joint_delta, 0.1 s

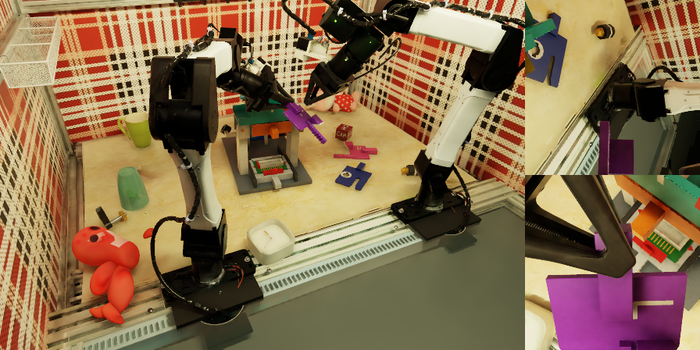R joints 65 77 91 -68 11 31, 169 -20 301, 40 43 -81, 54 -83 -18, 29. L joints -30 83 77 -49 54 -21, 223 20 278, -13 -87 -48, -39 -40 83, 16. Camera -517 394 640, 75 -32 -58, -39 -92 0

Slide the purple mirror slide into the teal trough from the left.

R503504513472513502499 L562447465540525430484
